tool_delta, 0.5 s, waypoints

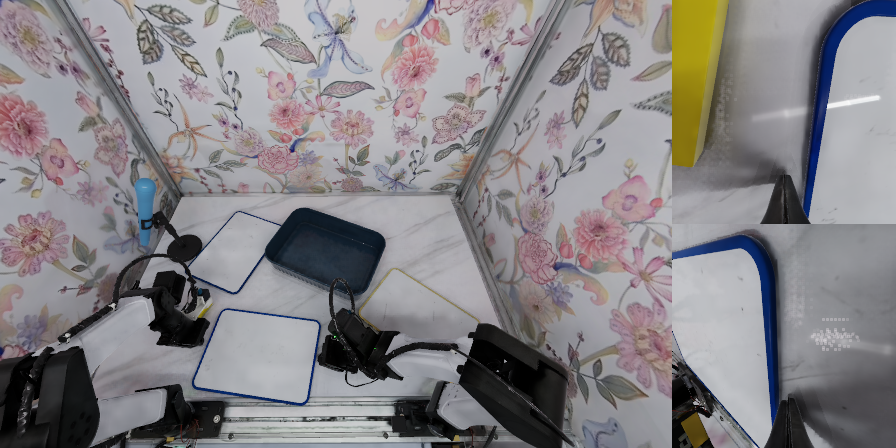R -35 782 193, -63 78 8, 77 63 -10, 0. L -367 778 234, 13 99 -2, 98 -13 -12, 0. Camera 794, 0 77 64, 100 0 0

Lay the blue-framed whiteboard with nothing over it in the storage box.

R498500500498499501500 L498530504500501501500
